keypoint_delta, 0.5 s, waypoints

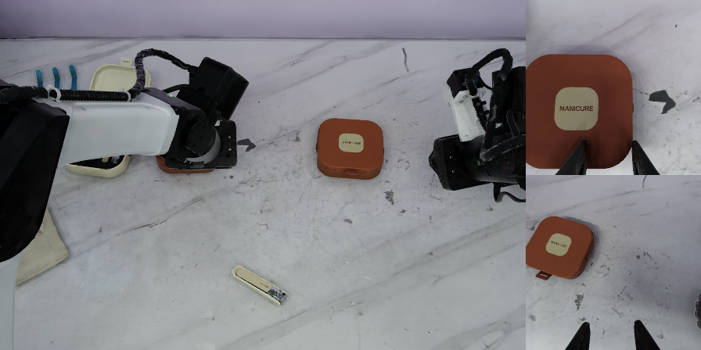R 262 616 484, -15 78 61, 97 0 24, 38. L -95 682 553, -2 84 54, 100 0 3, 39. Camera 724, -1 80 59, 100 1 0

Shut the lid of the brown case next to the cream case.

R470506517461495479479498508 L501478497504511480495509482
